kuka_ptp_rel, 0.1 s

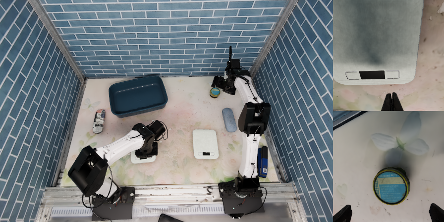R joints -1 137 126 -55 -9 20, 564 -299 91, 40 14 -91, -29 -92 -27, 91. L joints -43 89 57 -60 0 -44, 179 138 66, -2 3 -100, 0 -100 -3, 0. Camera -112 43 980, 51 -1 -86, -4 -100 -1

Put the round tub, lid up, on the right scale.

R: GRIP(91.8)
L: PTP_REL {A1 0.09, A2 0.06, A3 0.02, A4 -0.07, A5 0.04, A6 0.35}
